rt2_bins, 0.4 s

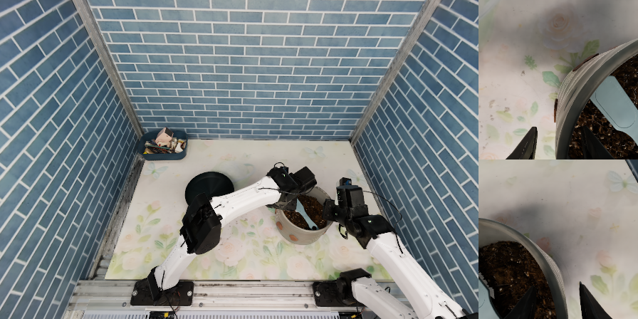R 259 -288 154, 65 -7 -75, -18 -98 -6, 45. L 279 -99 147, 34 -10 -93, -18 -98 4, 46. Camera -130 62 889, 64 -1 -77, 0 -100 2

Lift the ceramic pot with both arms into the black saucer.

0 128 128 127 128 128 128 129 129 128 128 128 128 128 130
